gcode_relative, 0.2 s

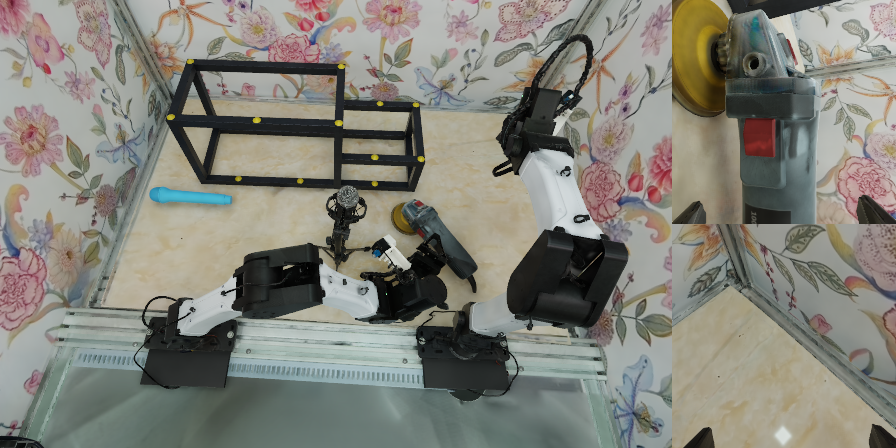R 397 -449 238, 59 -55 -60, -71 -70 -6, 81. L 207 -231 77, 89 -40 -23, 11 -29 95, 80. Camera -155 -19 848, 48 1 -88, 3 -100 1

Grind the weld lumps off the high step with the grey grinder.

T1 G91 G1 X0.0 Y0.0 Z0.0 A0.0 B0.0 C0.0 S81.7
T2 G91 G1 X2.2 Y-8.3 Z1.2 A-2.4 B-0.7 C-2.9 S79.6
